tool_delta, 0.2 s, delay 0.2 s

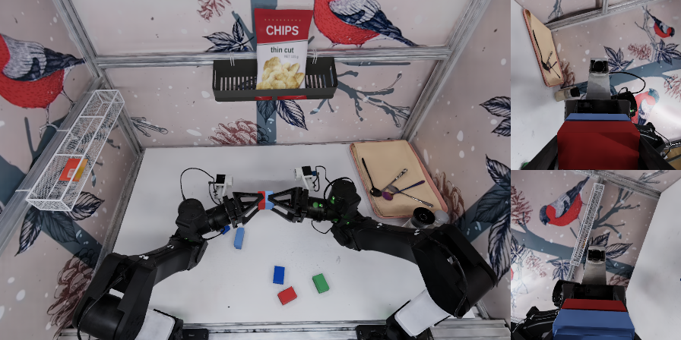R 36 645 417, -99 -4 15, 0 97 25, 63. L -4 644 419, 93 -7 37, 2 -97 -24, 63. Camera 885, -1 77 64, 100 2 0

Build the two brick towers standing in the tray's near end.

R496499502500500499459 L497500502500499500521
